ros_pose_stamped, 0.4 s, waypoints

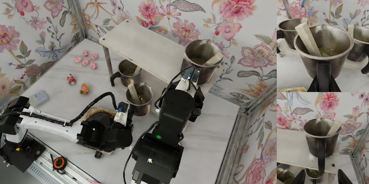R 372 -275 462, 97 6 -25, 6 -100 0, 49. L 331 -94 190, 95 6 -30, 7 -100 3, 18. Camera 51 -301 880, 47 28 -84, 51 -86 0
right_pose: {position: {x: 0.3724, y: -0.2751, z: 0.4618}, orientation: {x: -0.790, y: -0.024, z: -0.613, w: 0.018}}
right_gripper: {position: 0.0491}
left_pose: {position: {x: 0.3306, y: -0.0942, z: 0.1897}, orientation: {x: -0.806, y: -0.041, z: -0.590, w: 0.008}}
left_gripper: {position: 0.0178}

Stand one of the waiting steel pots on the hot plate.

right_pose: {position: {x: 0.3348, y: -0.2509, z: 0.4318}, orientation: {x: -0.807, y: -0.026, z: -0.590, w: 0.011}}
right_gripper: {position: 0.0502}
left_pose: {position: {x: 0.2913, y: -0.0477, z: 0.1697}, orientation: {x: -0.806, y: 0.013, z: -0.591, w: 0.003}}
left_gripper: {position: 0.0000}
